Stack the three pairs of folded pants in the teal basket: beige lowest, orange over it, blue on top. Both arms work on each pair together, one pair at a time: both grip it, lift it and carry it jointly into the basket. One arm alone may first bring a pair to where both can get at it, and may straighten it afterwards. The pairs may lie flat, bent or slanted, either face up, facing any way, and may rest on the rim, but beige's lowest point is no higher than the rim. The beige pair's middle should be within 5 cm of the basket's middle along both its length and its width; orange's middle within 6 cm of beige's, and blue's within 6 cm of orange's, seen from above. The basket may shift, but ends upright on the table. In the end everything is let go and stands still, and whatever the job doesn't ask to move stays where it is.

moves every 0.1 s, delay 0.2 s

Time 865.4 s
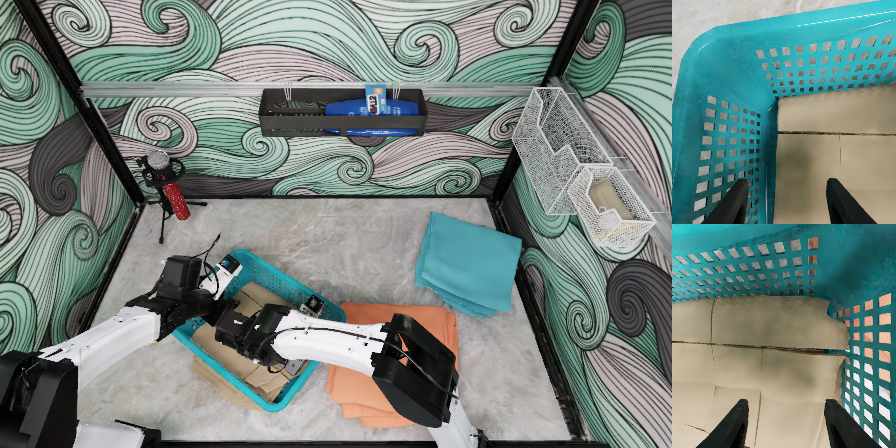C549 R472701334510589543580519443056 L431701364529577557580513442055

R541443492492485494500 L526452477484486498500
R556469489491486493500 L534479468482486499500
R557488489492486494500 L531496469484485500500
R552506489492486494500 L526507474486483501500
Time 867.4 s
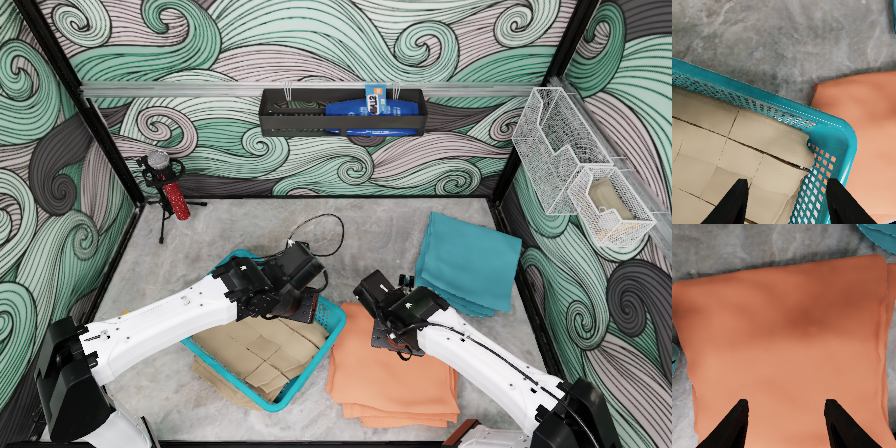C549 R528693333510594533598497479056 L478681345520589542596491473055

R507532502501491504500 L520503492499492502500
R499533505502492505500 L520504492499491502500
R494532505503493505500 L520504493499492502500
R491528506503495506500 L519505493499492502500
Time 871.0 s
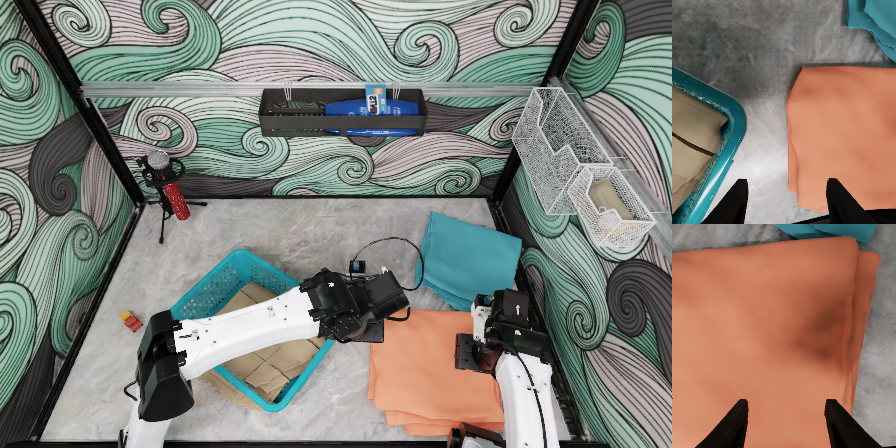C549 R567700325500595532599504486057 L508682334518591538598485488055

R495496506504499503500 L497500501
R498496505503499501500 L498500500
R500497504
R501498503
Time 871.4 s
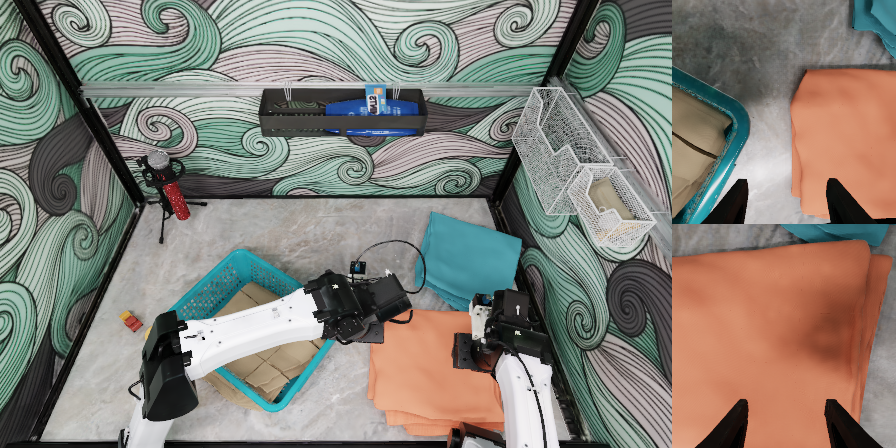C549 R565700325497594534599508488057 L508683334516590540599488489055

R501499502
hold
hold
hold
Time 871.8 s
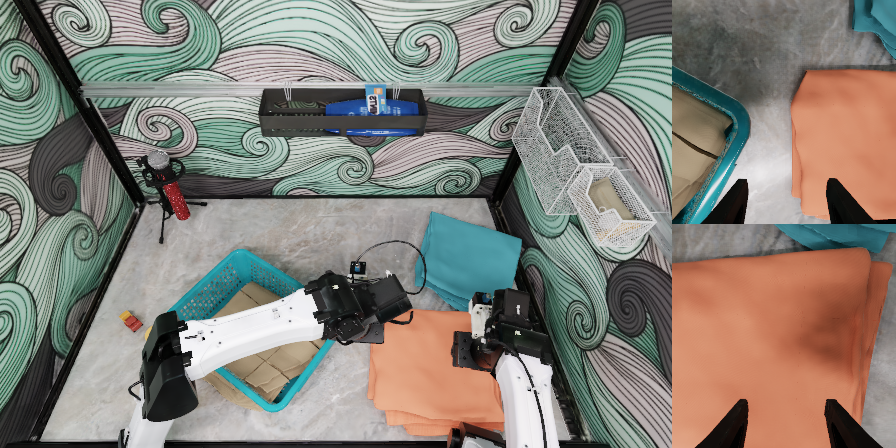C549 R565699326496593535599508488057 L508683334515590540599488489055

hold
R506502500500500500500 L504508499
R511504500501500501500 L508516499
R519508501 L514529499500500499500
R523512501501499503500 L520539500
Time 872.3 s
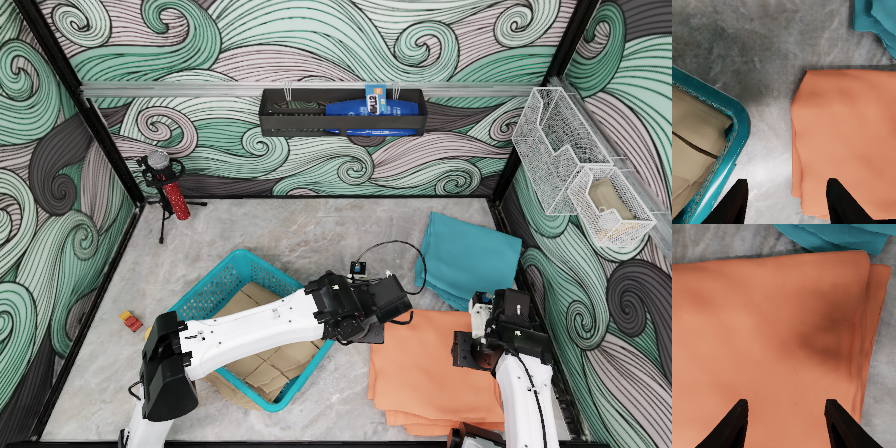C549 R566699326497593536599508488057 L508684334515590540599488489055

R520514501501497503500 L522540501
R518518500501496503500 L525539502502499497500
R514521500501495503500 L524536503502498496500
R513523499501495503500 L523534503502498496500
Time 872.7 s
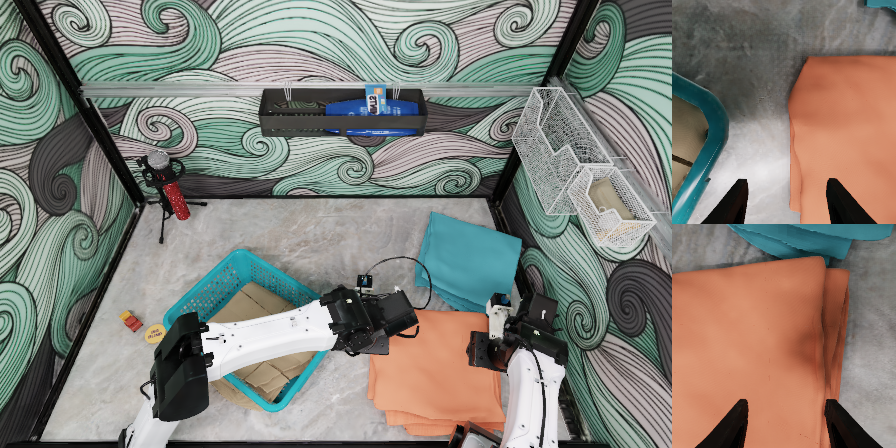C549 R574701327497593538598509485057 L511695333514591539599490488055

R506520498500495504500 L518525503502498496500
R500520498500496503500 L513522504502498497500
R496520498500497503500 L509519503502499497500
R495521496499498504500 L508520503502499498500
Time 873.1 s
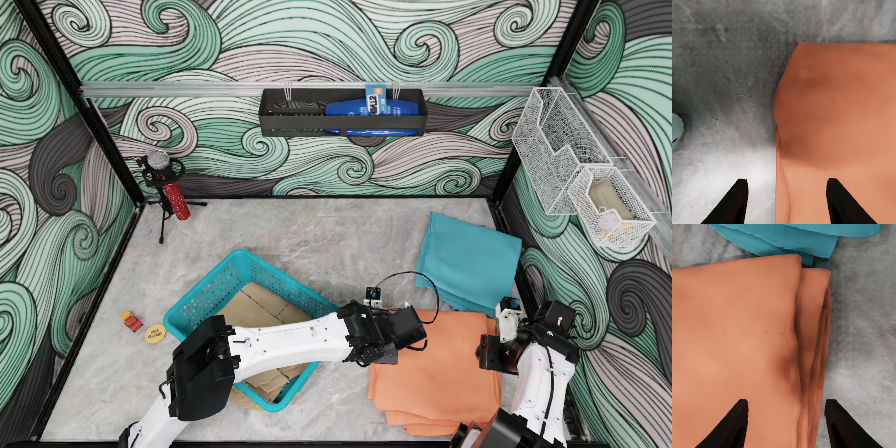C549 R580705328496592539599510487057 L517705333514591540599489489055

R495520495498499504500 L506520502
R495518495498499504500 L506518502
R495517495499499504500 L505516502
R494517494498500504500 L505513503
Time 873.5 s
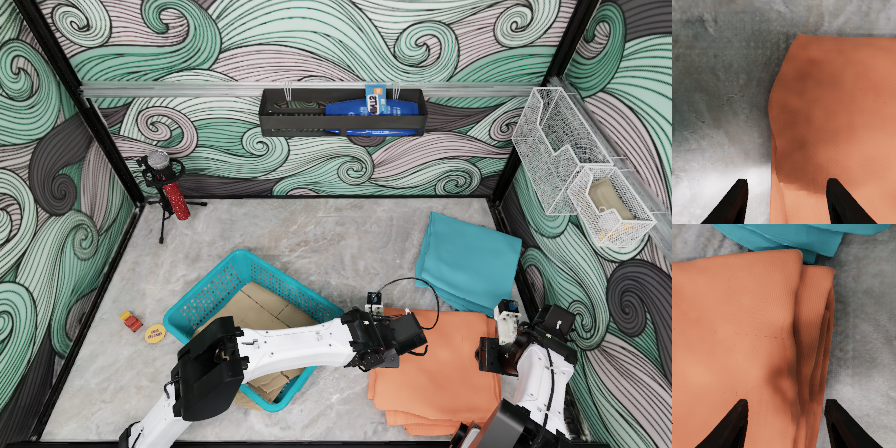C549 R580708328495592540599511489057 L518710333515590541599488490055

R494516494498500504500 L505514502
R494516494498500504500 L504514502
R494515494498500504500 L503513501
R493514493498500504500 L503510501
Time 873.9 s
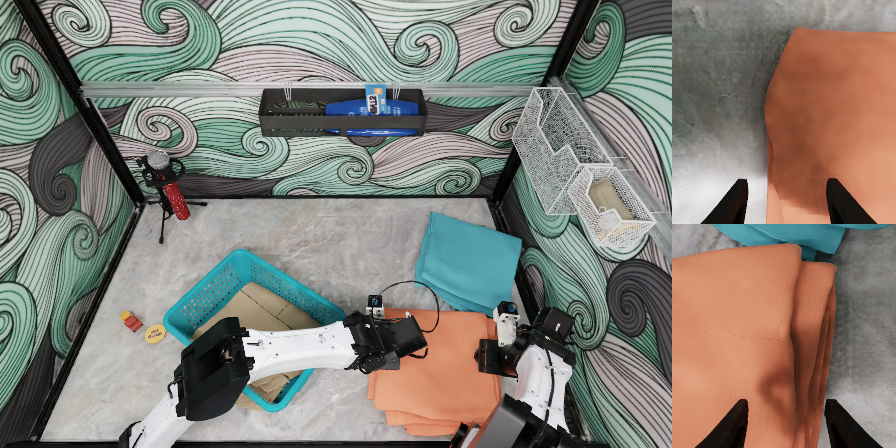C549 R581710328495591540599511489057 L519713333516590541599488490055

R493511493498500504500 L503508501
R493510493498500504500 L502507501
R492510493497500504500 L502507501
R492510493497500504500 L501507501
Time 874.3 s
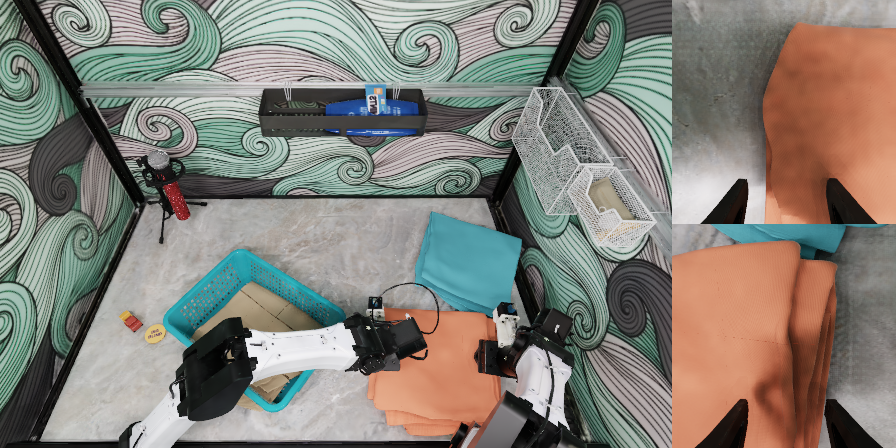C549 R581711328495591541599510489057 L519714333516590541599487490055

R493509493497500504500 L501507501
R495506495498500503500 L501506501
R497503498 L500505501
R498501498 L500505500
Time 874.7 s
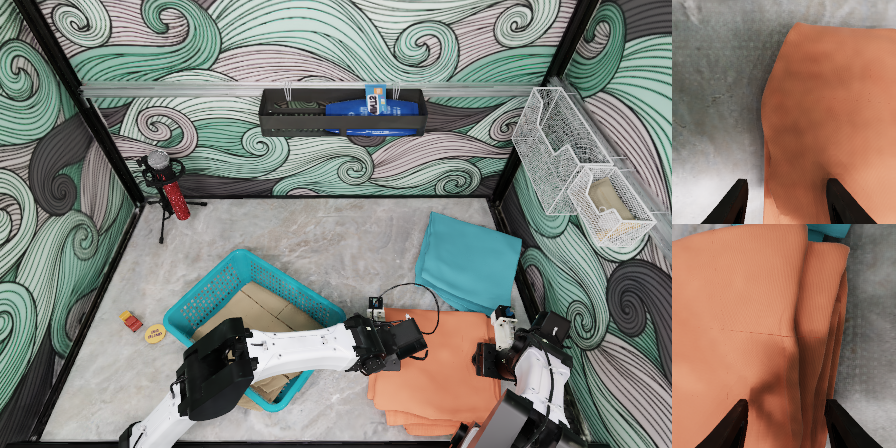C549 R580713327493592539599513489057 L519714333516589542599487490055

R498501499 L500505500
R499501499 L499504500
R499501499 L499504499
R499501499 L499504499
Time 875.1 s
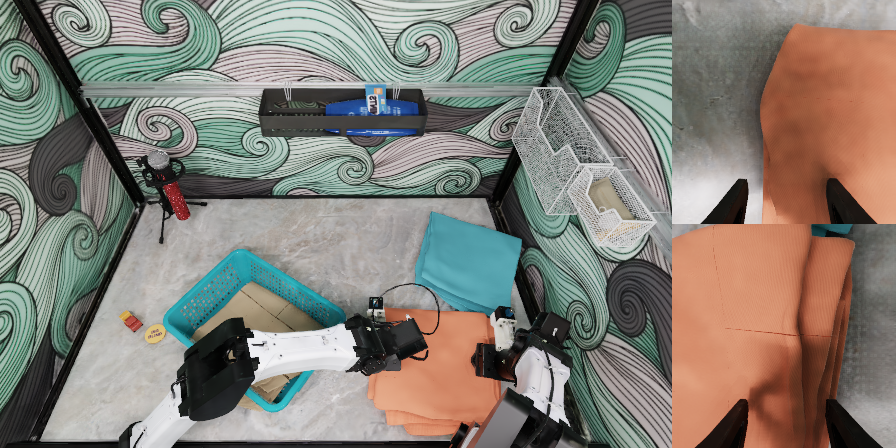C549 R579714327492592539599513489057 L520715334516589542599487490055

L499504499
L499503499
L499503498
L499503498
L499503498
L499502498
L499502498
L498502499
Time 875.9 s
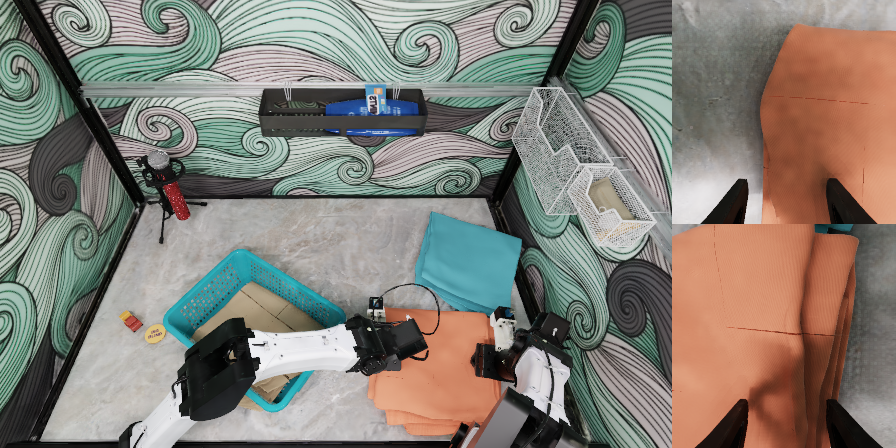C549 R579714327491592539598514489057 L520715334516589543599487490055

L498502498
L499502498
L499502498
L499502499
L499502499
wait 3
R500500500500500500460 L500501499499500500460
R500500500500500500460 L500501499499500500460
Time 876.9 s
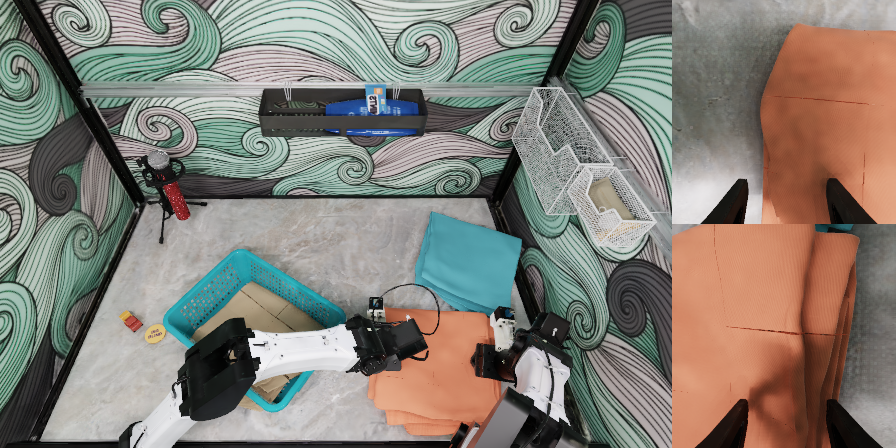C549 R579714327491592539598514489057 L520715334516589543599487490055

R502500499500500499462 L495502499499500502463
R502500499499500499482 L495502498499500502482
R498500499500500500492 L498502497498501500491
R498500499500500500492 L499501498499501500492
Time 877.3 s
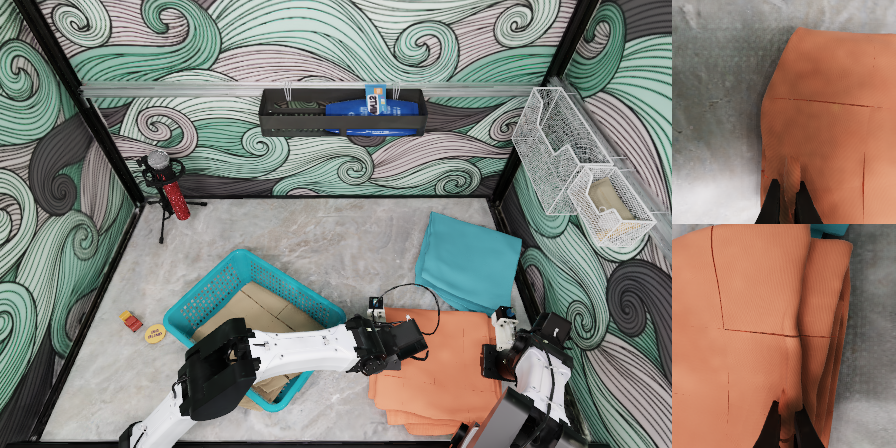C549 R580714327492592540598513489009 L520715334516589544599486491009

R498500499500500500492 L499501498499501500492
R498500499 L500500498
L500500498
L500500498
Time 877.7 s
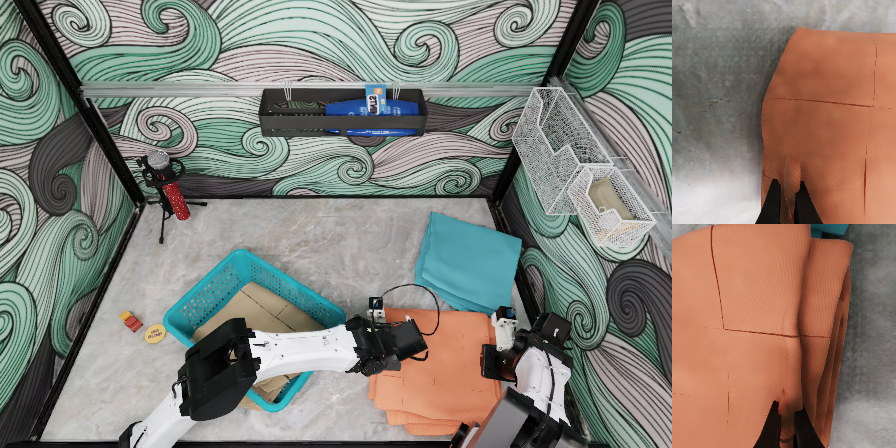C549 R580714327492592540598513489009 L520715334516588544599486491009

L500500498
L500499498
L500500498
L500499498
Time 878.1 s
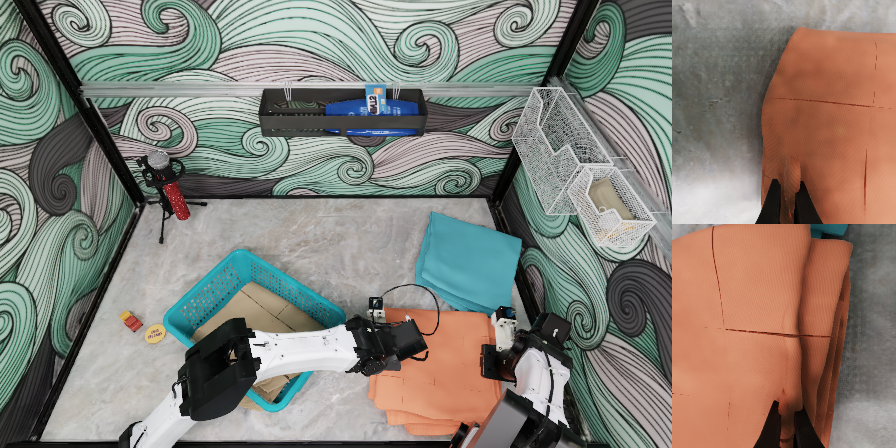C549 R580714327493591540598513488009 L520715334516589544599487491009

L500499498
R491490500500499502492 L508489497498501498492
R483480501500499503492 L516479496498501497492
R476459502500499506492 L523457496499501495492
R472443502500500509492 L529436495499501491492
R476431501501501511492 L527415496500502487492
R483450499501501510492 L521424497502503487492
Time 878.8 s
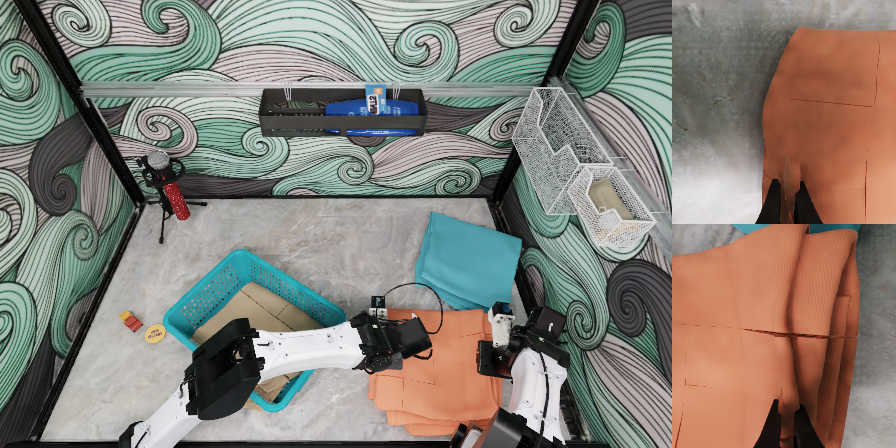C549 R576707327492592539599513489009 L520714334512590541599491492009

R486447500502501509492 L510420498502504489492
R481443501502503508492 L495416500502506491492
R486451504503503506492 L496421502503505491492
R485444506505506505492 L488412506504506490492
